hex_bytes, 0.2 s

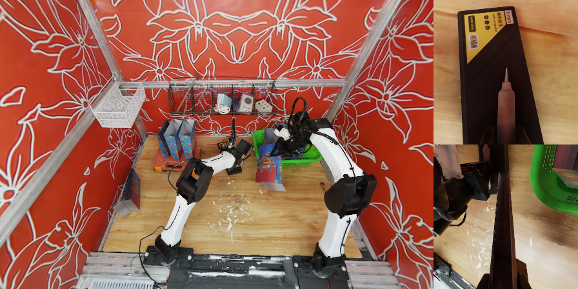R 248 651 525, -51 84 17, 86 49 15, 25. L 68 823 641, -5 76 65, 99 -1 10, 17. Camera 881, -2 74 67, 100 2 0

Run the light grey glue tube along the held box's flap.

800800800800800800C697D07FD83C800800800DFE
